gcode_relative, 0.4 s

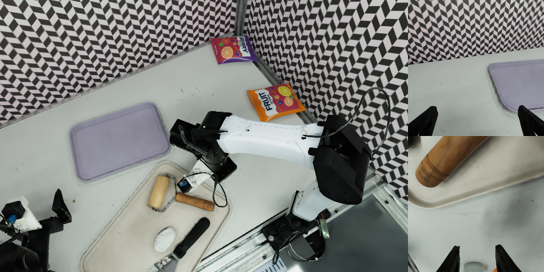R 222 -170 81, 1 -12 -99, 99 15 -1, 40. L 368 282 112, 96 -22 -15, -22 -98 -2, 93. Camera -3 -5 804, 42 -23 -88, -48 -87 -1

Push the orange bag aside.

T1 G91 G1 X29.4 Y-40.0 Z0.1 A-2.0 B-0.1 C-2.5 S41.6
